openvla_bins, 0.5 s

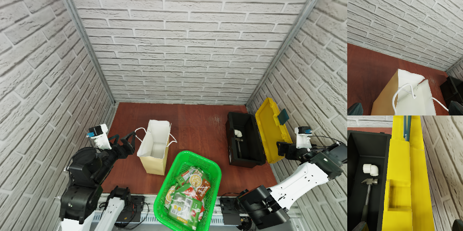R 547 138 663, 19 -24 95, 98 4 -18, 82. L -199 84 568, 27 -60 76, 88 -18 -45, 88. Camera 890, 2 -63 -78

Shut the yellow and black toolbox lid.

106 128 132 129 159 109 220 128 128 128 128 128 128 255
